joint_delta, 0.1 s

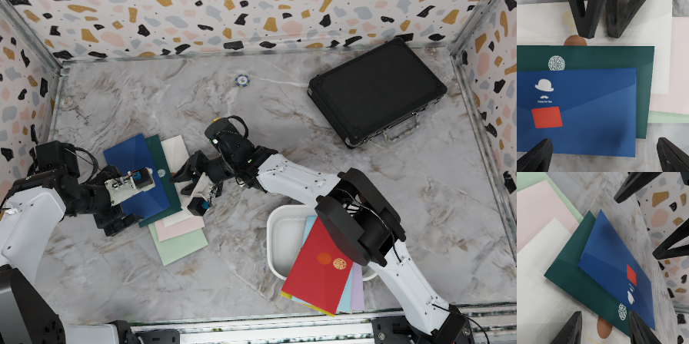R joints 44 144 105 -2 -45 -93, 349 206 39, -12 88 -47, 41 47 78, 38. L joints 13 92 56 -43 25 80, 308 307 64, 23 -37 -90, -92 -37 -9, 85. Camera 51 38 828, 38 -2 -93, -5 -100 0

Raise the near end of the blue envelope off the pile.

R501504513515471495501 L500500500500500500501
